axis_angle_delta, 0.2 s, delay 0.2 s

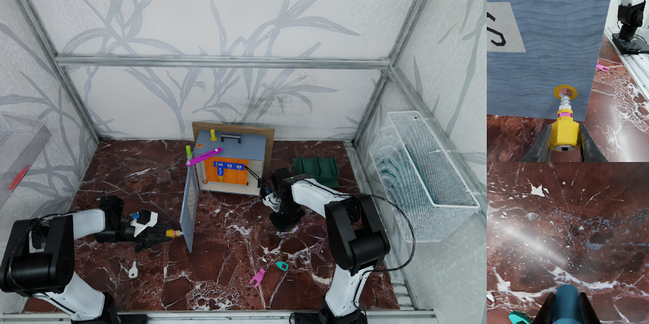R 297 -200 42, 3 1 -100, 59 -81 1, 21. L 238 167 111, 9 -95 -29, -100 -9 -3, 27. Camera -151 -43 902, 65 -2 -76, -1 -100 2

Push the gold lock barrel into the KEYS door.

right position: -0.6 0.1 -1.2; rotation: 0.11 0.99 0.00 2.1; gripper: 0.0
left position: 0.0 0.0 0.0; gripper: 0.0
